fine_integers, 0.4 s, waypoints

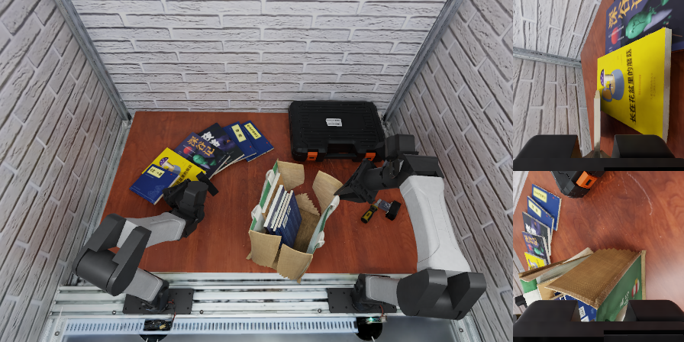R 244 -220 232, 34 45 -83, -48 -67 -56, 12. L 328 321 92, 79 50 -37, -17 -40 -90, 6. Camera -118 25 928, 54 -1 -84, -1 -100 1
24384,-22005,23161,-24404,7805,-2541,1156,32830,32092,9217,-18933,7528,-8149,604

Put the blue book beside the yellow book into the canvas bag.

24447,-22057,23165,-24389,7877,-2519,0,32840,32023,9871,-18877,7338,-8313,0
